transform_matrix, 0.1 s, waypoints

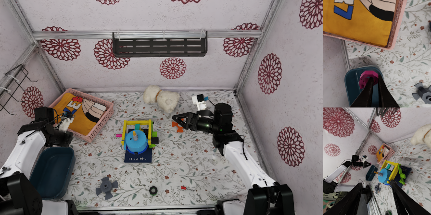R 323 -129 285, 42 89 -17, 49 -38 -78, 62. L 312 375 153, 41 3 -91, -20 -97 -12, 9. Camera -136 -55 900, 65 -1 -76, -2 -100 0
right matrix: 0.764 0.493 0.417 0.323 -0.242 -0.380 0.893 -0.129 0.598 -0.783 -0.172 0.285; gripper: 0.062
left matrix: 0.892 -0.196 0.407 0.312 -0.230 -0.973 0.035 0.375 0.389 -0.125 -0.913 0.153; gripper: 0.009

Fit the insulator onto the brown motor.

right matrix: 0.851 0.432 0.299 0.319 -0.234 -0.197 0.952 -0.109 0.470 -0.880 -0.066 0.295
left matrix: 0.750 -0.330 0.574 0.351 -0.387 -0.922 -0.026 0.334 0.537 -0.203 -0.819 0.173; gripper: 0.000
